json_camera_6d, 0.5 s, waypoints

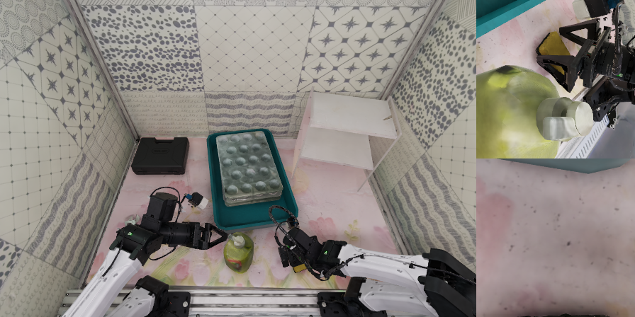R 200 322 848, -13 18 97, 95 -24 17, 93. L -68 227 690, 83 22 51, 55 -21 -81, 93. Camera 884, 0 -64 -77
{"right": {"position": [0.200, 0.322, 0.848], "rotation": [-0.269, -0.953, 0.142, 0.954, -0.244, 0.174], "gripper": 0.093}, "left": {"position": [-0.068, 0.227, 0.690], "rotation": [0.066, -0.953, 0.297, 0.551, -0.214, -0.807], "gripper": 0.093}}

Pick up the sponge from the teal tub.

{"right": {"position": [0.200, 0.329, 0.851], "rotation": [-0.281, -0.947, 0.156, 0.948, -0.248, 0.197], "gripper": 0.093}, "left": {"position": [-0.068, 0.227, 0.690], "rotation": [0.067, -0.953, 0.296, 0.551, -0.212, -0.807], "gripper": 0.093}}
